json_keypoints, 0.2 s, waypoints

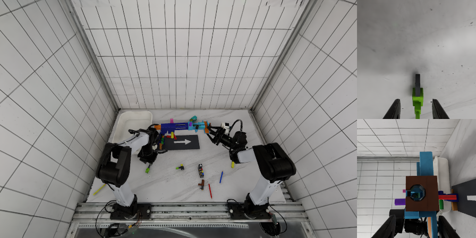R 393 -122 181, 59 81 0, -1 1 -100, 48. L 249 241 48, -16 7 -98, -29 -96 -2, 32. Camera -120 61 893, 65 0 -76, 0 -100 0
{"right": {"points": [322.5, -219.1, 180.9, 393.7, -122.5, 214.9, 393.0, -122.0, 146.9]}, "left": {"points": [268.3, 232.5, 166.2, 241.3, 216.2, 47.6, 256.2, 265.6, 48.7]}}

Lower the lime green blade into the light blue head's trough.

{"right": {"points": [322.5, -219.1, 180.6, 393.6, -122.6, 215.3, 393.1, -122.0, 146.5]}, "left": {"points": [267.0, 233.5, 136.8, 239.2, 215.2, 18.6, 254.1, 264.7, 18.8]}}
